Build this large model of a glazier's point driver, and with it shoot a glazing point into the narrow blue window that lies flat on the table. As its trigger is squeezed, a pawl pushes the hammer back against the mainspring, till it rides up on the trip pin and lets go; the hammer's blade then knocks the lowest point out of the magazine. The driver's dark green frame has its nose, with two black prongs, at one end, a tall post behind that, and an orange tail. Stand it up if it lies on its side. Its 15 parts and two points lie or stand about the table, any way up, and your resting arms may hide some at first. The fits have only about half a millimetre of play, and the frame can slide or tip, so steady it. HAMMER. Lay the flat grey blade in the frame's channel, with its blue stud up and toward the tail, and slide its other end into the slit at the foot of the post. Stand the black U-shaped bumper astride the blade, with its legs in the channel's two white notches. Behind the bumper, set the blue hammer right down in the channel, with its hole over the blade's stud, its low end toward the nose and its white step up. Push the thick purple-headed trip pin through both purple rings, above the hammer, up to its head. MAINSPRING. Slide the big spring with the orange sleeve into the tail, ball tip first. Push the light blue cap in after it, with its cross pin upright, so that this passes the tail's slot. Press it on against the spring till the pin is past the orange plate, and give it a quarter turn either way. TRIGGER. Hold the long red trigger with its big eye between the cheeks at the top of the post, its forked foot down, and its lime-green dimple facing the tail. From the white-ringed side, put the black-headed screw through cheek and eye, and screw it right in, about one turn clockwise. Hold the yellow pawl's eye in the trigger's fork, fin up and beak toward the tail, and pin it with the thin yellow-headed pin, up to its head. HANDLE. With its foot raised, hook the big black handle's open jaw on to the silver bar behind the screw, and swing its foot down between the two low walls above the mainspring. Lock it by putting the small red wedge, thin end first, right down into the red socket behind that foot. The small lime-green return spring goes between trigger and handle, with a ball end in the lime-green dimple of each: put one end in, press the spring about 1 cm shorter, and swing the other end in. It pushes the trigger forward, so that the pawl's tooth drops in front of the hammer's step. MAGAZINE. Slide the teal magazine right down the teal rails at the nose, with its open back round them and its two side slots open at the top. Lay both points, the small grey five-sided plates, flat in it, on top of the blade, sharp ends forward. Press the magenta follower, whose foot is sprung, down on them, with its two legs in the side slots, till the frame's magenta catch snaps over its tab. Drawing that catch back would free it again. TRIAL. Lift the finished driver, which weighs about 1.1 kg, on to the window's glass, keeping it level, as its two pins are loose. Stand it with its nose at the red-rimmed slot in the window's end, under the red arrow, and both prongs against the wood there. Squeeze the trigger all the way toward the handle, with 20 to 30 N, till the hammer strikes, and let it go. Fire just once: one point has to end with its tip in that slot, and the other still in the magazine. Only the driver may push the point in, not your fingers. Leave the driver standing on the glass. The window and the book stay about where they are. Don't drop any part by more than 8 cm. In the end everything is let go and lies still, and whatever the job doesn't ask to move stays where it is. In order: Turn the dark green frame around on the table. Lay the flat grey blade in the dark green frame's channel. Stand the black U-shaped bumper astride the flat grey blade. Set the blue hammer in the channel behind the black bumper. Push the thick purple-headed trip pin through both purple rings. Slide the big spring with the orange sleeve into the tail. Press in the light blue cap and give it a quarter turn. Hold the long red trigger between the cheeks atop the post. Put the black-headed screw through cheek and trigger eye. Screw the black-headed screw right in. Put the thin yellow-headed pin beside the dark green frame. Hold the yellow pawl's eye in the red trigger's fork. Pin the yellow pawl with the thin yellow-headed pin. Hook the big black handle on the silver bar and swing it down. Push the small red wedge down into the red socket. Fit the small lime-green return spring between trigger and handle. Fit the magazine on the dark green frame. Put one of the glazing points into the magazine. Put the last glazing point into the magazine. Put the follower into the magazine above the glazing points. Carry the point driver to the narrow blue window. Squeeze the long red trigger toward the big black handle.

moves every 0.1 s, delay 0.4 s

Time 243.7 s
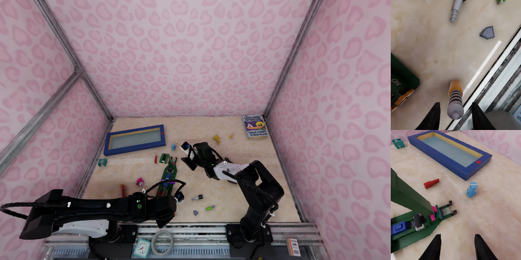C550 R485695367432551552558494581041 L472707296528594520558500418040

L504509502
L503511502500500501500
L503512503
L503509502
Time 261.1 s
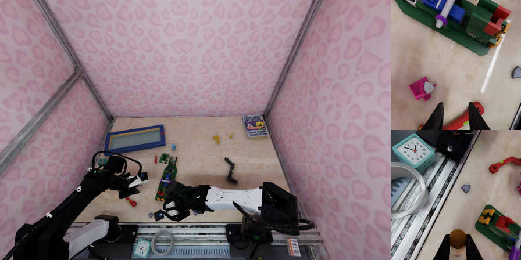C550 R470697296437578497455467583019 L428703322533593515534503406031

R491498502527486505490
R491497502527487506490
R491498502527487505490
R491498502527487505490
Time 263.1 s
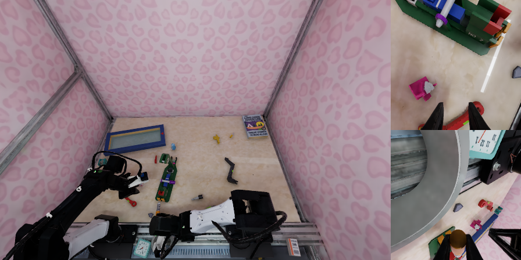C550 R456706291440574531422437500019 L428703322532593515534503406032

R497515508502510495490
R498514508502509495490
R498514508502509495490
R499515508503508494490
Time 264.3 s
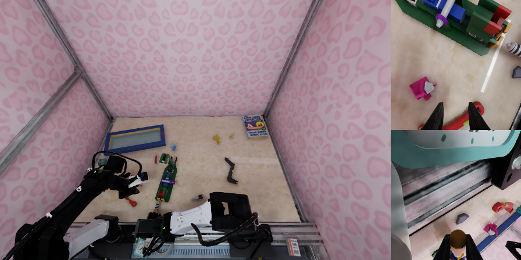C550 R451712293454581537417446514019 L428703322532593515534503406032

R503506503502502498490
R501502502
hold
hold
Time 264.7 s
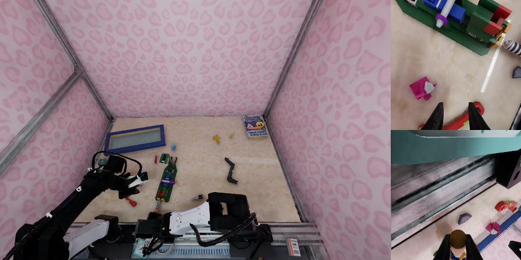C550 R452714294457581540416448515019 L428703322532593515534503406032

hold
hold
hold
hold
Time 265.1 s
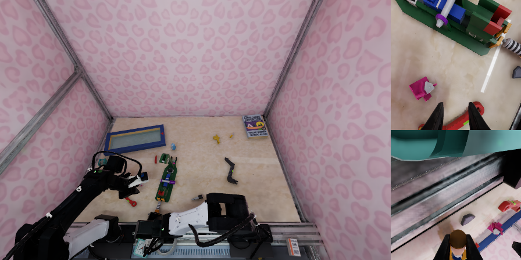C550 R452714295457581541416448515019 L428703322532593515534503406032

hold
R503501503
R504501506501499499490
R505501509
R505501510
R506501513
R507501514
R507501513
R506499512
R503497510
R502496508499497502490
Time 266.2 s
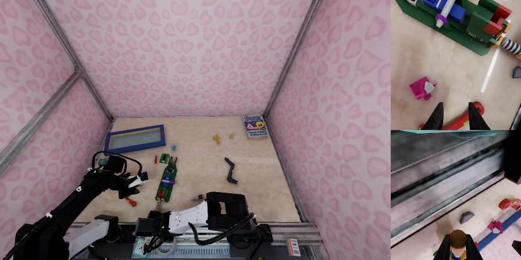C550 R453715298458581542416448515019 L428703322532593515534503406032

R502496505499498502490
R502495505498498502490
R502495507498498502490
R503495508498498502490
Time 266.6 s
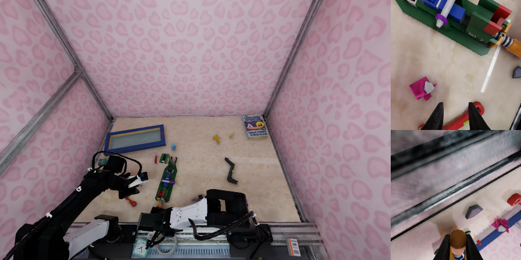C550 R454716302460581543415450514019 L428703322532593515534503406032

R502495506497498503490
R502495503497497503490
R502495500497497503490
R502495499496498502490
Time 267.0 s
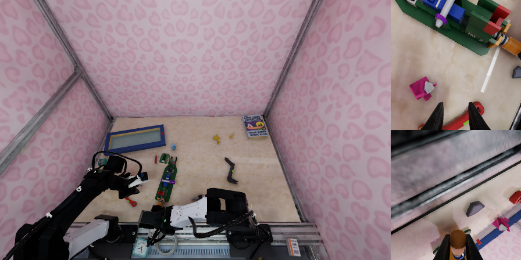C550 R454716304460580544415450514019 L428703322532593515534503406032

R501495498496498502490
R501495498496498502490
R501495498496498502490
R501495498496498503490
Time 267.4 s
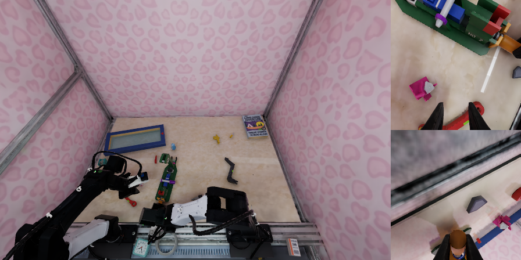C550 R454716305460580544415450513019 L428703322532593515534503406032

R501495498496498502490
R501496497497498502490
R500497497
R500497497
R499498498
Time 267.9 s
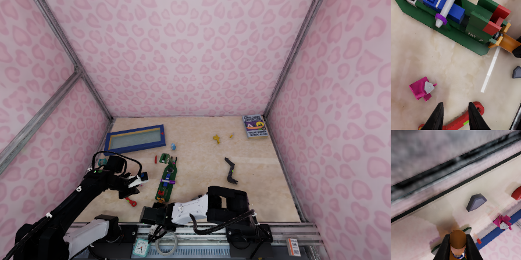C550 R455716306458581542415449514019 L428703322532593515534503406032

R499498499
R499498499
R499498499
hold
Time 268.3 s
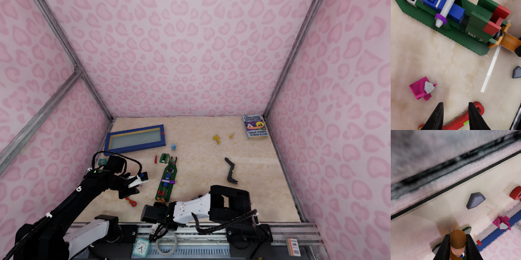C550 R455715305457581540415449513019 L428703322532593515534503406032

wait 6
R499499502
R498499503
R498499503
R498499502
R498499502
R498499501
R498499501
R498499501
R498499501
R498499501
R498499501
R498499501
R498499501
R498499501
R498499501
R498499501
R498499500
R498499501
R499500502
R499500502
hold
hold
hold
hold
R500501501501500500490
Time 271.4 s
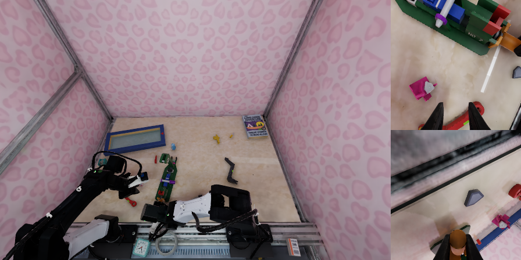C550 R455714306457581541415448514019 L428703322532593515534503406032

R500501503
R500502505501501499490
R501502506
R501502508502502499490
R502502509502502499490
R502502509503502499490
R502502508502502499490
